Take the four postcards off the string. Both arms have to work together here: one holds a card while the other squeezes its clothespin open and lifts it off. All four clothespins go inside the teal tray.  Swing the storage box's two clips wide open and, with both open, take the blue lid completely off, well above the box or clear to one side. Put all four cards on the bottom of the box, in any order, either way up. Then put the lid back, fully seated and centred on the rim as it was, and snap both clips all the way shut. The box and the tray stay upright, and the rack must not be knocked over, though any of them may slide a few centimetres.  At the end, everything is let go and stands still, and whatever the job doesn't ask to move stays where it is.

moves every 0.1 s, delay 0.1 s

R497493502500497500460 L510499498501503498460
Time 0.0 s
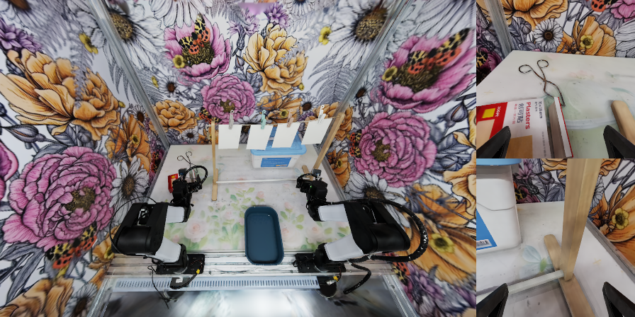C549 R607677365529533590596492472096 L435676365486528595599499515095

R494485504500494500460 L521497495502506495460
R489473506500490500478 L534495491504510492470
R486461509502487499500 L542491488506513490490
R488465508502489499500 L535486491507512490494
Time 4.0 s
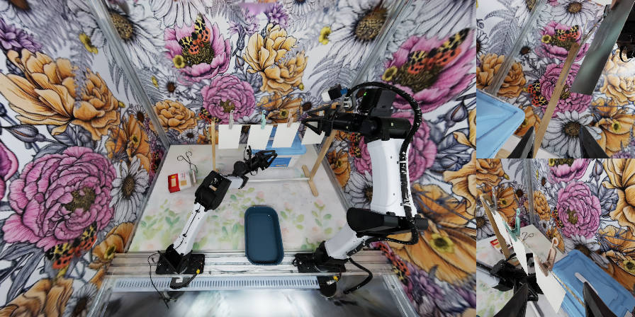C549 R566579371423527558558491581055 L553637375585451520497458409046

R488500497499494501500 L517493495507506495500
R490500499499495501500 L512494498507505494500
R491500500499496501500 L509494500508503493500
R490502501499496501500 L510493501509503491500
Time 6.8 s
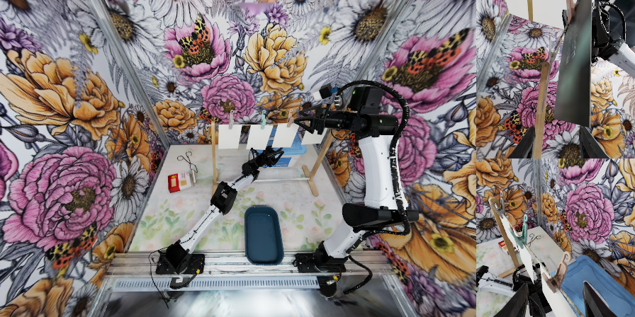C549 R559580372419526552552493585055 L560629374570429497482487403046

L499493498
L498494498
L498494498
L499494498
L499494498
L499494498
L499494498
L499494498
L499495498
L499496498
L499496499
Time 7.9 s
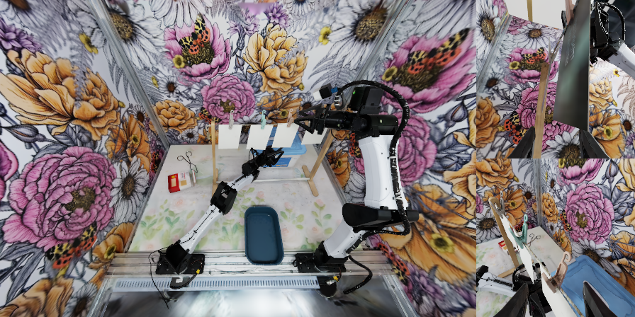C549 R559580372419526552552493585055 L559628374570428496482487402046

hold
L500502500
L501503500
L501503500
R496502502 L502501501
R493503505 L504499502498499501500
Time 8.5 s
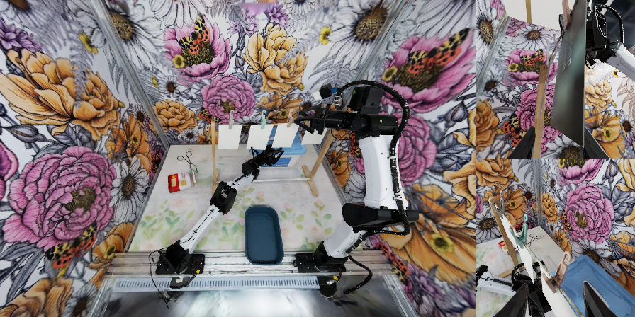C549 R559580372419526552552493585055 L559627374569428496482488402046

R489505508 L505496502497499502500
R488507510 L507498503496498503500
R490508511 L506493501498498501500
R492507511 L505490499
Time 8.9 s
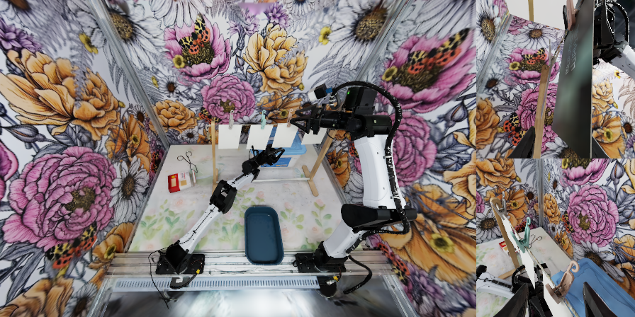C549 R555581373418526551551492586055 L560625374570429497482486403046

R496504508 L504495500
R497505508 L504496502
R496507508 L503493502498497500500
R494507508 L503490501499497500500
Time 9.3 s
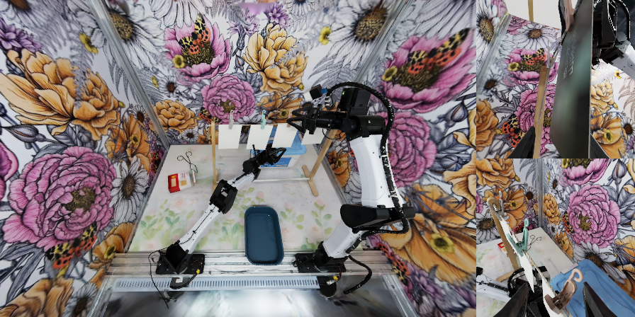C549 R553581375418526551551492586055 L561624374571429498482486403046

R493506508 L503489500499497500500
R496504507 L503493500
R499504506 L503500502
R501504505 L504506504498498501500
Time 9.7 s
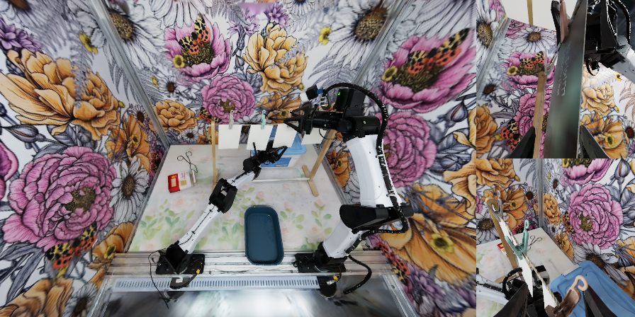C549 R550582375418526551551491586055 L561619373570429498483487402046

R501505505 L504507505497498501500
R501505504 L503505504
R501505504 L503505504
R501503503 L503504503
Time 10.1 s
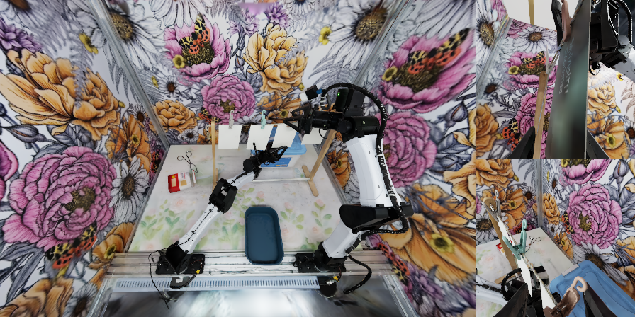C549 R550583376419526552552492585055 L561620373570429499484486402046

R501501502 L502501501
hold
hold
hold
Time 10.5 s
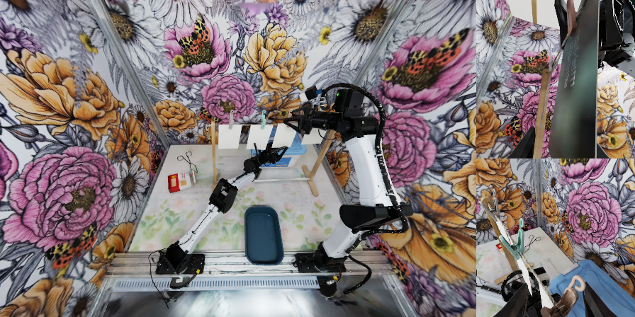C549 R551583376419526552552493585055 L562621374571429501485484402046

hold
R500500500501500500485 L499499500501501500460
R500500500501500500485 L499500500501501500460
R500500500501500500492 L499500500501501500475
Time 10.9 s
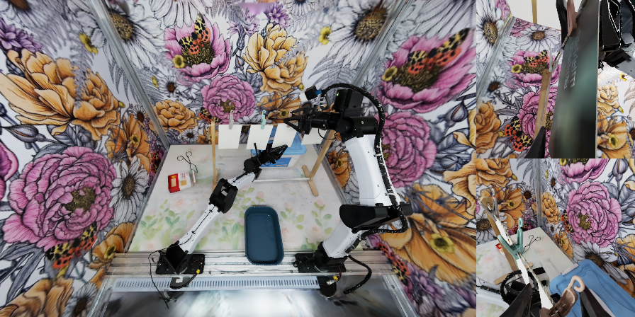C549 R551583377419526552552493585044 L562621374571429501485484402014

R500498498 L500502500
R500497498 L500503499
R500498498 L500503498
R500497497 L499504498
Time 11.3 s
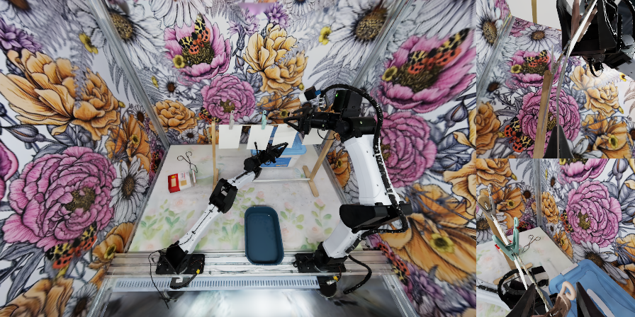C549 R551584377419526552552492585040 L562620374571430500485484402002

R500497497 L498505499
R500497497 L498504499
R501497497 L498504499
R501497497 L499504500
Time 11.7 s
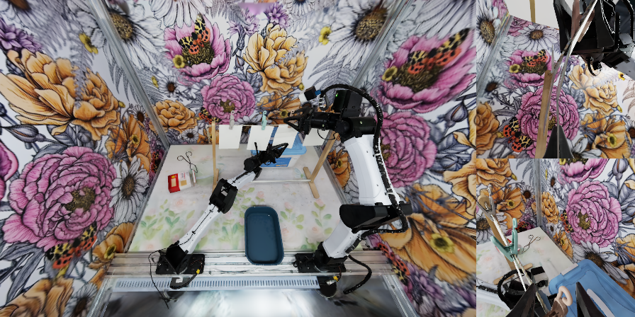C549 R551584377419526552552492585040 L562620373571430499484485402002

R500497497 L499503501
R500497497 L500503502
R500497498 L500503503
R500498498 L500503503
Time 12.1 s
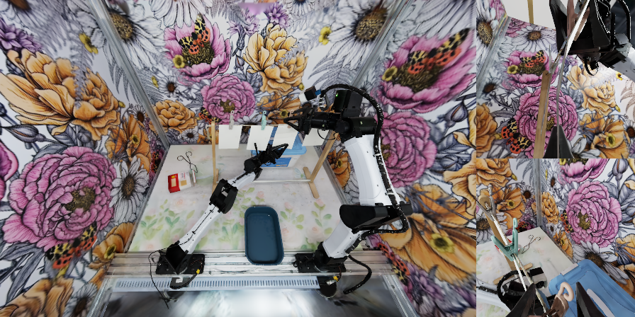C549 R551584377419526552552492585040 L562620372570429498484487402002

L501503503
L501503503
L500503503
L501502503
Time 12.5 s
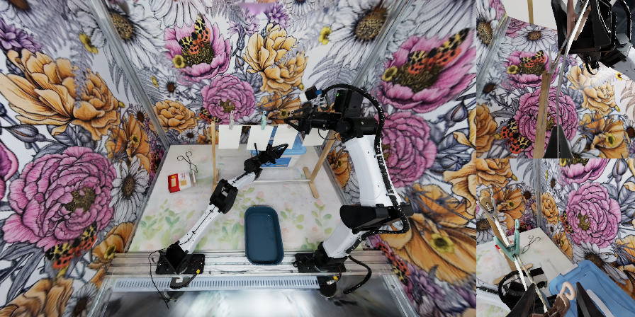C549 R551583377419526552552492585040 L562620372570429498484487402002

L501502503
L501502502
L501502502
L500502503
L500502502
L501502502
L501502502
L501501501
hold
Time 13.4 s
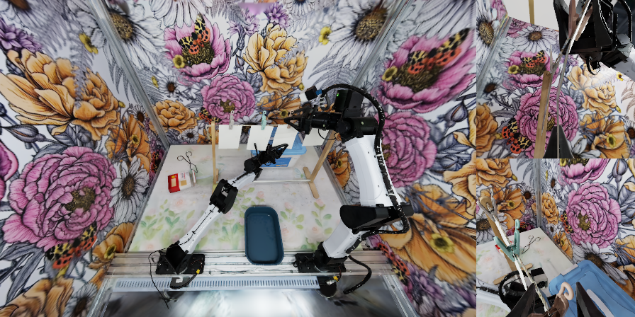C549 R551583377419526552552492585040 L562620373570429499484486402002

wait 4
R500500501500500500495 L501501501499500501507
R500500500500500500495
R500500501500500500493
R501500501500500500493
R501500501500500500493 L500500502
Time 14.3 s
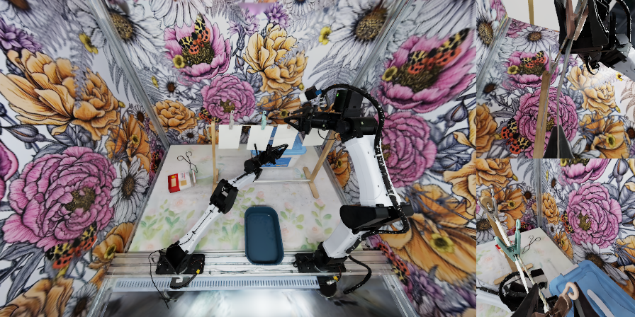C549 R550583377419526552552492585033 L562621372570428499484486402002

R501501501500501500493
R502501502500501499493
R502501502500501499493 L500496499
R502501502500501500493 L498491495503500499500
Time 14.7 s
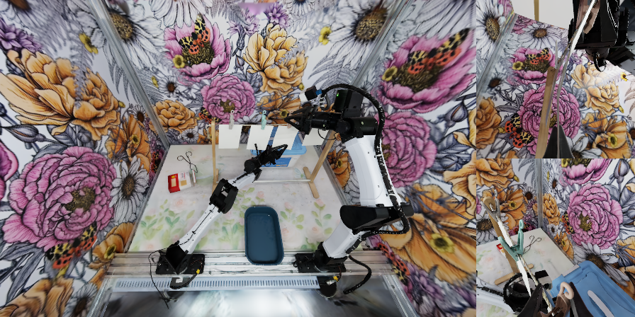C549 R550583376418525552551492585025 L563623375572430502485482403002

R501502501499501500493 L498490492504501498500
R501502501499500500493 L498490491504501498500
R500502501499500500493 L498490492504501498500
R500502501499500500493 L498490492504500498500
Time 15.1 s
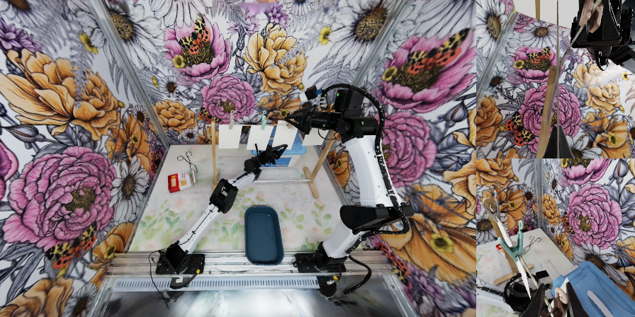C549 R550583376418525552552492585021 L563624375572431502485481403002

R499502501499500500495 L498490493504500498500
R500502501499500500507 L498490494503500498500
R500502501 L499491495
R500502501 L499492497
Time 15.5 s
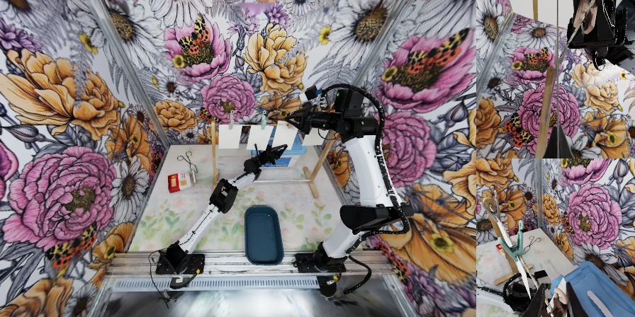C549 R550583376418525552552492585021 L562623374572430501485483403002

R500502501 L499494498
R500502501 L499497500
R500502501 L500500500
R500502501 L501502501
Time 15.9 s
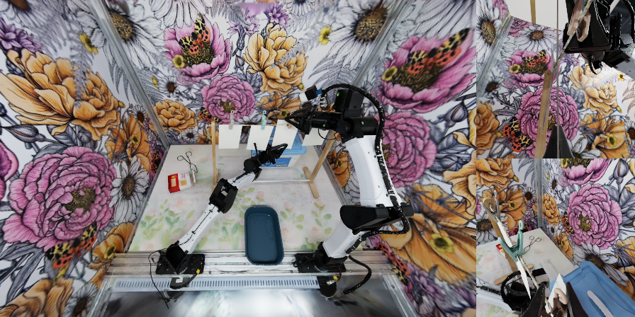C549 R550583376418525552552492585021 L562621373571429500484485402002

R500502501 L501502501
L501503502
L501502502
R500502501 L501502501
L501503501
L501503502
L501503502
L501503502
L501503502
L501503501
L501503501
L501503501
L501503501
L501503501
L500503501
L500503501
L500503501
L501503501
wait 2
R501499501500506500500
R502497502500512500500
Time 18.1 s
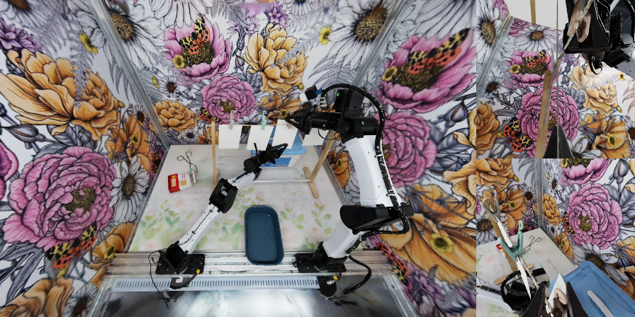C549 R550583376418525552552492585021 L562620373571429500485485402002

R503492501499512500500
R503488500499510500500
R503479500500506500500
R503471499501503500500
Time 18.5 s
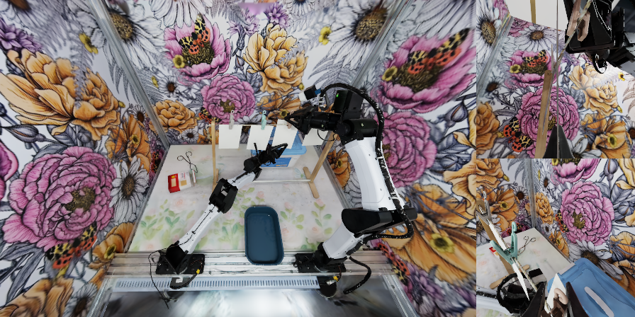C549 R551582377423527558559493581021 L562620373571429500485485402002

R502463496504502502500
R501462491505502503500
R501472488504501503500
R500480489503500503500
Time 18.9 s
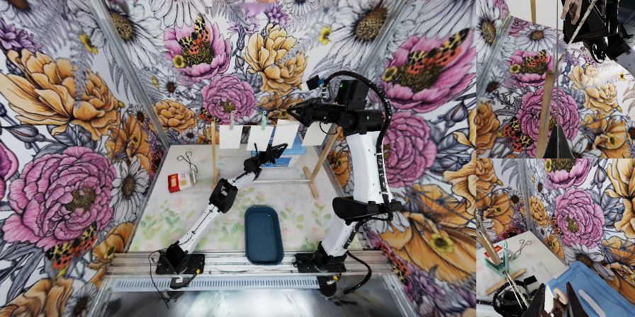C549 R551575379425525561562492578021 L562620373571429500485485402002

R499488490
R499488491
R499487490503499501500
R499486491504499501500
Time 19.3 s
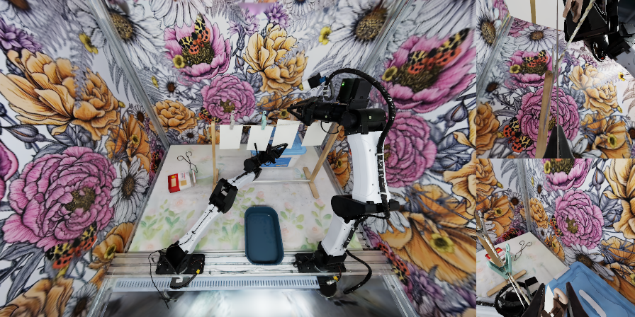C549 R552574379425525562562493578021 L562620373571429500485485402002

R499486491504499501500 L500502501
R499489493503499501500 L500502501
R499491494 L500502501
R499493495 L500502500
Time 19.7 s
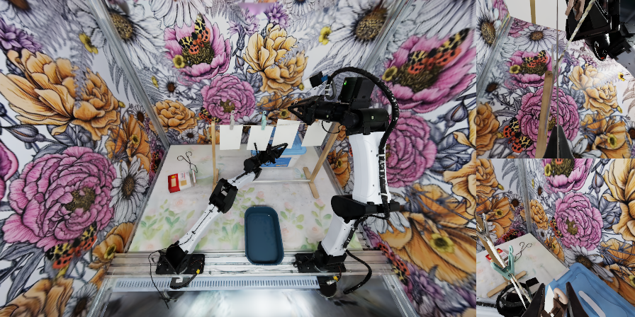C549 R552572378425524562562492578021 L562620373571429500485485402002

R499497497 L500502500
R499499498
R499499498
hold
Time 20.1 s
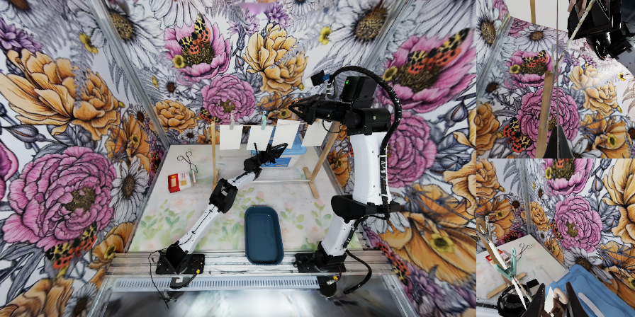C549 R552571377425523562562491578021 L562620373571429500485485402002

hold
hold
hold
hold
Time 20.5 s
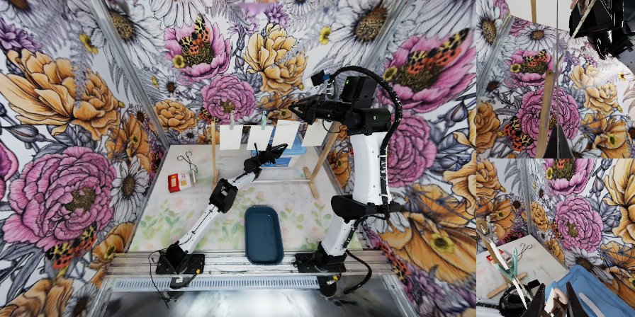C549 R551571377425523562562492578021 L562621374571430500485484402002

L499498499
L499498499
hold
hold
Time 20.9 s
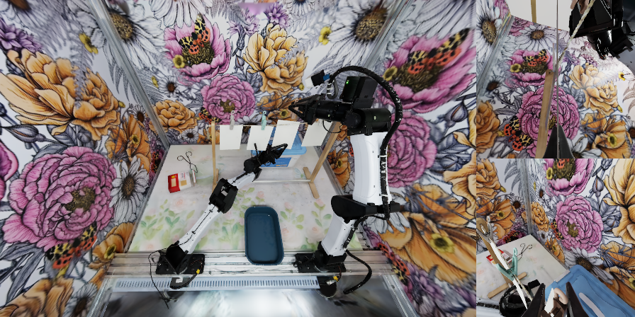C549 R551571377425523562562492578021 L562621373571429500485485402002

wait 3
R501497489 L500507500
R502493479 L500515500
R500502467497501499500 L504517504493500500500
R497507459495502497500 L509520509486500501500
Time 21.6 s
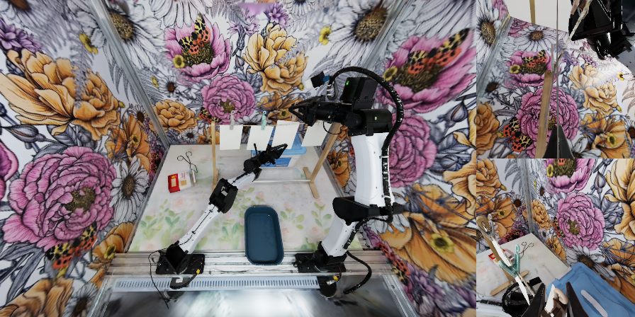C549 R552572375425525561561494579021 L562622373570429500485485402002

R497507469497502497500 L509516509487500501500
R498513477497504496500 L510501506486501499500
R500528483493505495500 L510488505485501498500
R499534487491506495500 L509488507484501498500
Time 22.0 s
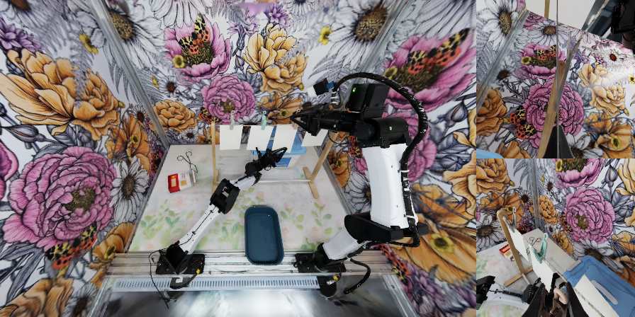C549 R550575362425530559561496579021 L564630376572431511487471405002

R499531483493506495500 L509482507484500498500
R500529480494506495500 L507473506484500497500
R500528480494506495500 L506471505485500497500
R501528480495506495500 L506471504484500497500
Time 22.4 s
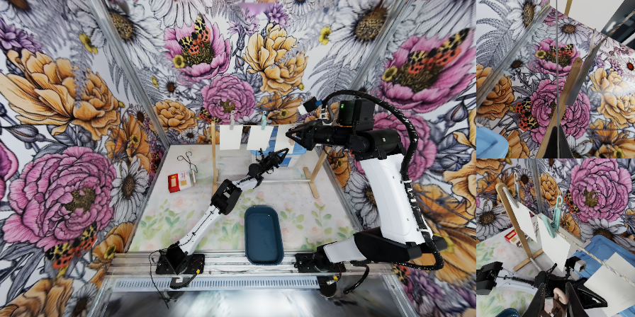C549 R548587355428541556563502578021 L568634379573436524488454412002

R500531481494506495500 L506474504484500498500
R501534482494506495500 L506478505484500498500
R500533482494506495500 L507478505483499498500
R501533481495507495500 L507478505483499498500
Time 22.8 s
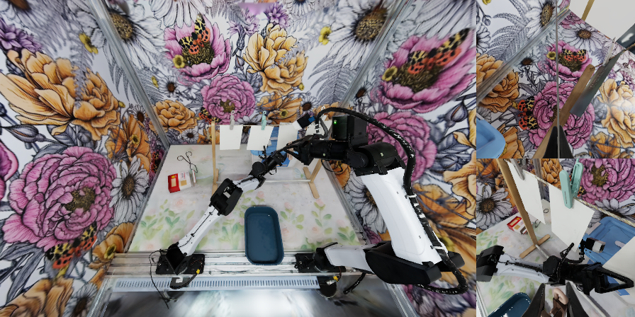C549 R547598346432550554564506576021 L571632381573441536489439422002

R501532482495507495500 L506479504483499498500
R501533482495507495500 L505477503484500498500
R502533483495507496500 L505477503484500498500
R501535483495507496500 L504478503484500498500
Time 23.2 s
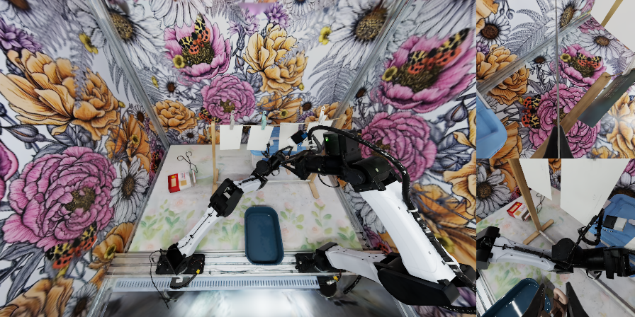C549 R545609337436558551567509574021 L574633383573450548492425434002

R501535483495507496500 L504478502483500499500
R501535483495507496500 L504479501483500499500
R501534484495507496500 L504479501483500499500
R501535484495507496500 L504479501484500498500
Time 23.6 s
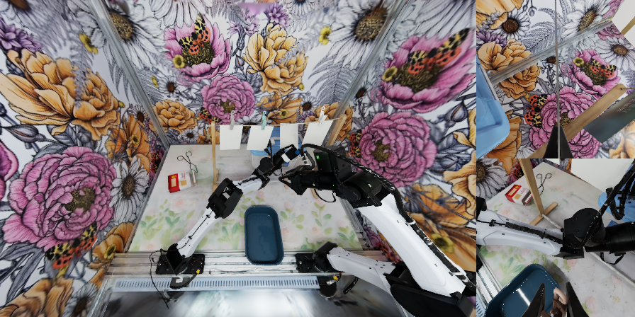C549 R544621328440565547569512572021 L576633385572461557495414449002

R501536484495506496500 L503481502483500499500
R501537484495507496500 L503481502483500499500
R500537484495507496500 L502479501483500499500
R499537484495507497500 L501475500484500498500
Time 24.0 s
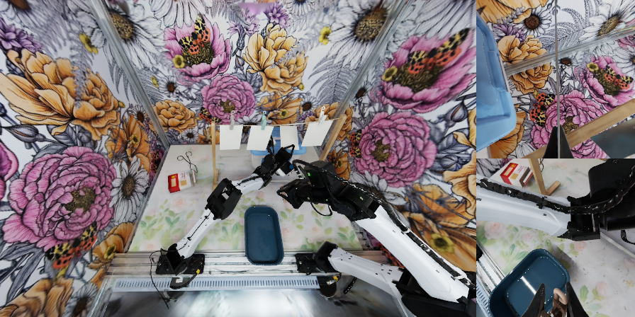C549 R544634320445572542571514569021 L578636387572476565499406466002

R500536486495507497500 L501471499485500497500
R500537487495507496500 L500467499485500496500
R498537488495507496500 L500465499485500496500
R497536488495507496500 L499465498485500496500
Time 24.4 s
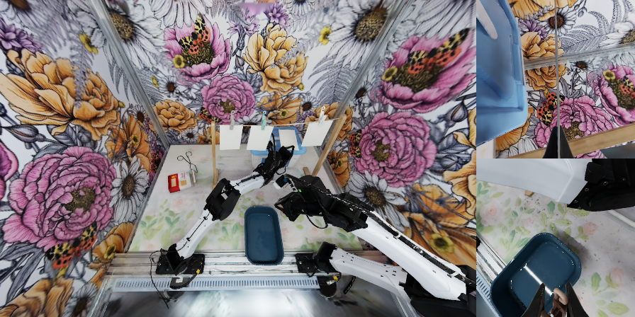C549 R542646312449578536573517567021 L579638388571491569502401485002

R496538491494507496500 L499467496484500496500
R494538493493508495500 L498470495483500496500
R493535495494507495500 L498471494485500496500
R489539498492507493500 L498472493484499496500
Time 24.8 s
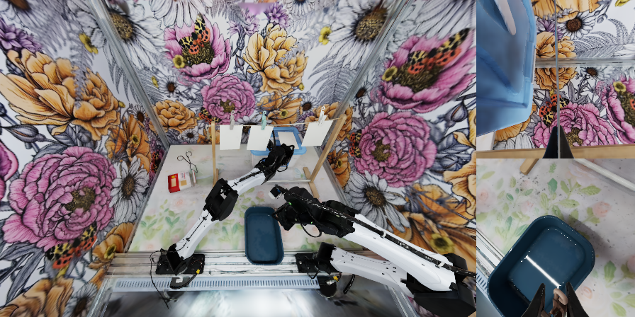C549 R541657306454584530575519563021 L579638389570505571504400503002

R487541500490507492500 L497473491483498495500
R487539502491507492500 L497473491485498495500
R484539504490507492500 L496477491485499495500
R481539506488506492500 L495480493484499495500
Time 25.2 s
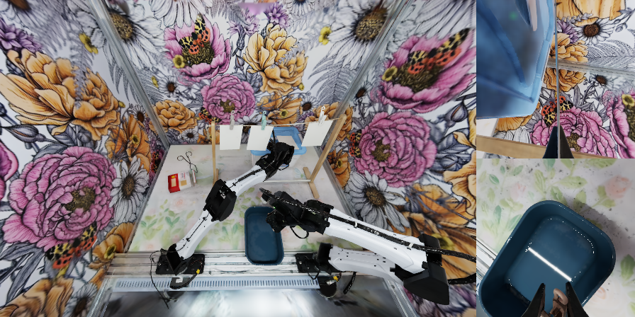C549 R536669305464591521580519557021 L579639389568518571504402521002

R481536507488506493500 L494480494486499495500
R482531507491504496500 L495482495489500495500
R485523507495504499500 L497491495492501496500
R489521507497503500500 L498494496494501496500
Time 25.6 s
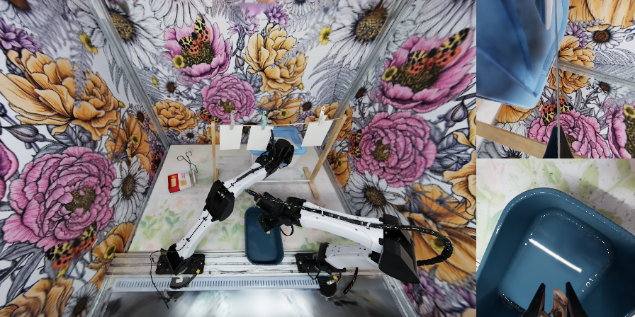C549 R532682305473596511584518551021 L578639388567527570502406534002

R491520507498502499500 L499491496496501495500
R495515506 L500489496497502495500
R498514503 L500490497498502496500
R501513503 L500487497500502496500
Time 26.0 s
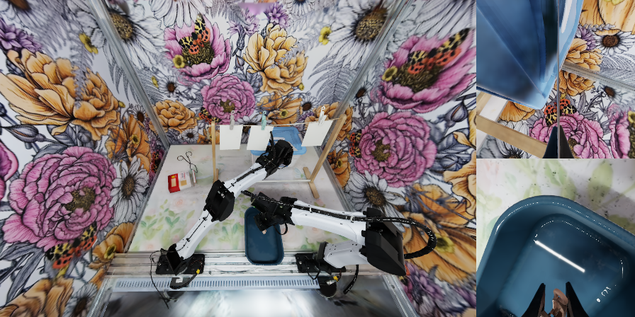C549 R529686306474596509585519550021 L577642387566530569502408539002

R503516502 L500488497501502496500
R506519500499501497500 L500488498501502496500
R506520499499501497500 L500483498502502495500
R506519500499501497500 L501477498503502494500
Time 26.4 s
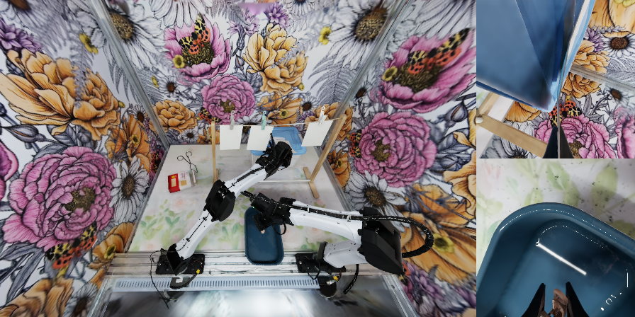C549 R527688307472596509584520550021 L577646387565533568504409541002

R506517500 L501478498503502494500
R506514500 L501476498503502494500
R507511500 L501475498503502494500
R507510500 L501475498503502494500
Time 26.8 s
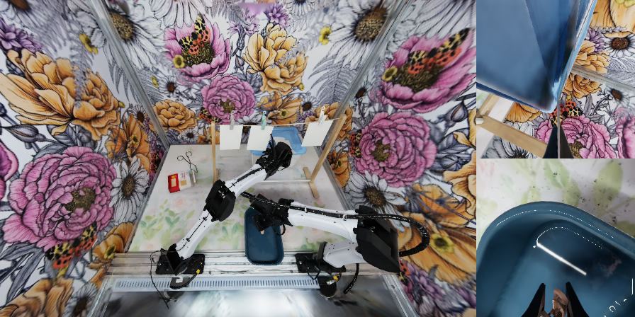C549 R527690307472596509584520550021 L577646387566533568504409541002

R508510499499501497500 L500475498503502494500
R507509499499501497500 L500475498503502494500
R505506500 L500476498502502494500
R502502501 L499477499502501495500
